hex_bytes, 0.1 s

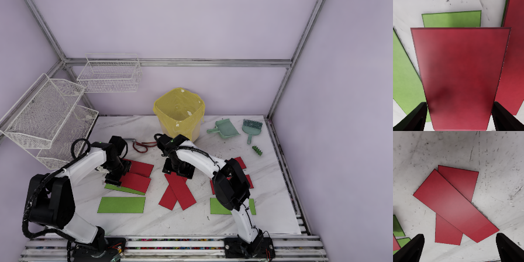R -72 809 392, -2 100 1, 97 2 -23, 88. L -344 839 386, 0 100 0, 23 0 97, 73. Camera 905, 1 78 63, 100 -1 0

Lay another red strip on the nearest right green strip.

7FE7E37FE8027FB7DF0B680A7FA8067FE8007EC45E
